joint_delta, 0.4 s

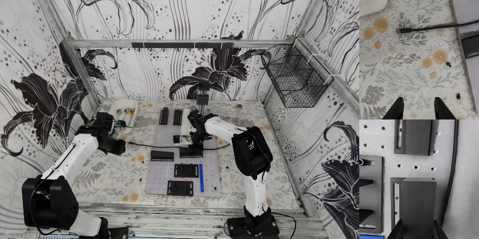R joints 25 116 86 -52 -18 -61, 350 -87 60, 0 33 -94, 100 -5 -2, 29. L joints -8 88 70 -54 6 14, 334 249 146, 32 -12 -94, -37 -93 -1, 38. Camera -128 -11 869, 65 -3 -76, -7 -100 -2

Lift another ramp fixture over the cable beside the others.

R506482550483525654495 L500500500500500500499
